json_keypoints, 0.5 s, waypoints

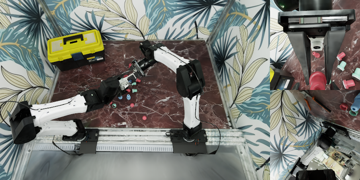R 287 39 187, -41 83 -38, -57 -56 -60, 24. L 260 52 205, 83 -38 -40, -56 -54 -63, 38. Camera -159 -24 879, 46 2 -89, 1 -100 -2
{"right": {"points": [336.3, -60.6, 231.8, 299.3, 51.2, 200.0, 274.2, 26.7, 173.3]}, "left": {"points": [160.5, 97.7, 254.0, 244.0, 36.0, 187.2, 276.2, 67.1, 223.8]}}

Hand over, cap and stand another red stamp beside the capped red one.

{"right": {"points": [336.3, -60.6, 231.9, 292.5, 44.6, 192.8, 281.1, 33.4, 180.7]}, "left": {"points": [161.3, 97.0, 254.0, 244.4, 34.0, 188.7, 275.0, 62.6, 222.2]}}
